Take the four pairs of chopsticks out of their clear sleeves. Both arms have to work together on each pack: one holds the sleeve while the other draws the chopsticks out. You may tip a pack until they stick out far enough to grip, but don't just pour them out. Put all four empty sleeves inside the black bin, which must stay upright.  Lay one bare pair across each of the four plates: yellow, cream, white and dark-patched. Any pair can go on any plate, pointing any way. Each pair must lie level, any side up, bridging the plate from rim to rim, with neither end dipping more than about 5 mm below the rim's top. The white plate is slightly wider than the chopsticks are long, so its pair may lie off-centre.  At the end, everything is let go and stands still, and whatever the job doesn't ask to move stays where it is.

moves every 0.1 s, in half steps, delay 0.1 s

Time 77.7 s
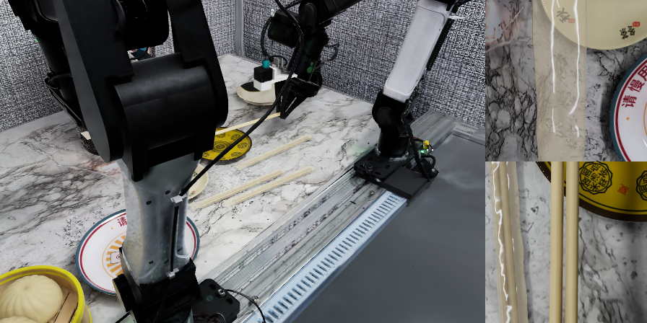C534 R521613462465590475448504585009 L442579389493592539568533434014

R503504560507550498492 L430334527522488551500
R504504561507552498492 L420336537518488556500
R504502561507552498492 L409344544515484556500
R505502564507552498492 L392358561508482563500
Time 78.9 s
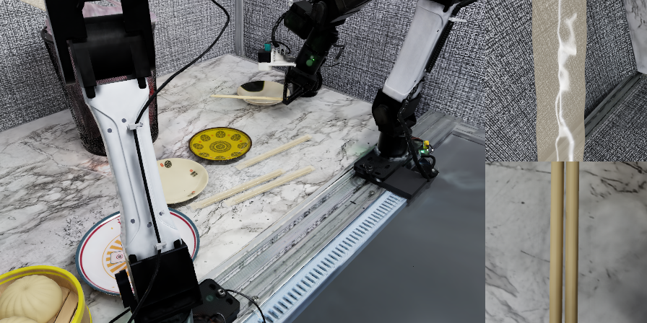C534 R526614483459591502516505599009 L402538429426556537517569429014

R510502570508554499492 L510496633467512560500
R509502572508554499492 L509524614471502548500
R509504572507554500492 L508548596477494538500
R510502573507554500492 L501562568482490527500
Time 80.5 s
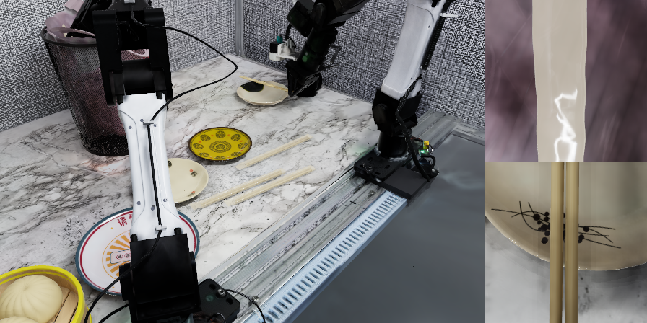C534 R533616499469592522567505574009 L408568462415546525491535407014

R493490530512506501492 L496492502507492510500
R496494519507504500492 L496488502506492509500
R496496512 L497480500507494508500
R499500504 L497482500506496505500
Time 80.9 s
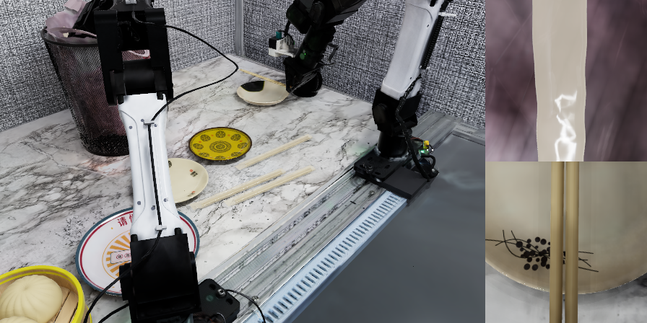C534 R531615503469591528569502572009 L407568463413543523492535407014

hold
L499504502
L499506502
L500506500
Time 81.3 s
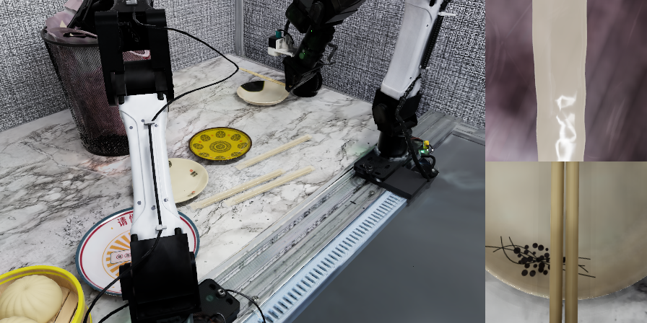C534 R531615504468591528569502572009 L407566463412541523493537407014

L500508500
L500508500
L500508500
L500508500
L500508500
L500504500
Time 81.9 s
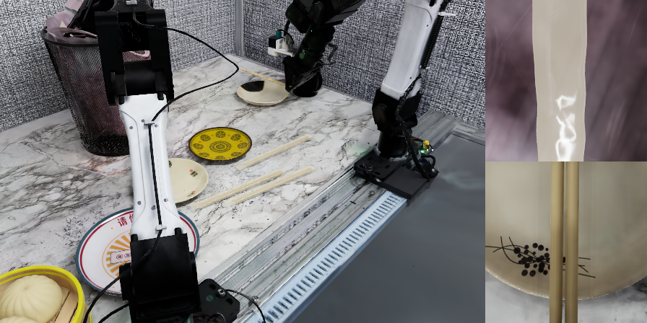C534 R531615504468591528569502572009 L407566463412541523493537407014

hold
hold
hold
R494510508503500502492 L500498503503502500524
R487518518509500504492 L500498503503502500524
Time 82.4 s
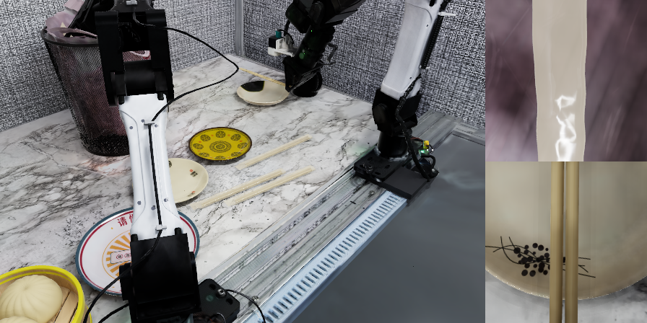C534 R531615504468591528569502572009 L407567463412541523493536407019

R489536514508500503492 L501472506513504500515
R495550506 L501430506526504499500
R504548498500500500492 L500388490540506493500
R505540494498500499492 L497352470552506487500
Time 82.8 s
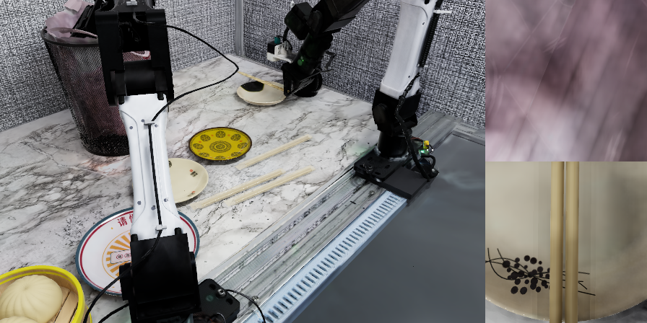C534 R531620505468590529569501572009 L407569464413542525492538408038

R504524495498500499492 L521348426554498468500
R504514495 L544364385552492451500
R504510495498500499515 L589424372536488439500
R504510495498500499515 L626478375519490434500
